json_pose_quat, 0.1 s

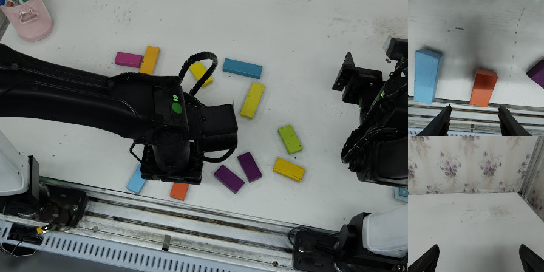R 363 -306 130, 98 -3 -18, -3 -100 0, 91. L 91 37 56, -1 3 -100, 9 -100 -3, 54. Camera -131 -61 720, 43 8 -90, 18 -98 0
{"right": {"position": [0.363, -0.306, 0.130], "rotation": [0.011, 0.768, -0.013, 0.640], "gripper": 0.091}, "left": {"position": [0.091, 0.037, 0.056], "rotation": [0.013, -0.999, -0.045, 0.006], "gripper": 0.054}}

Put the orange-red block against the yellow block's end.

{"right": {"position": [0.363, -0.306, 0.131]}, "left": {"position": [0.090, 0.031, 0.055], "rotation": [0.000, -1.000, -0.002, 0.002]}}
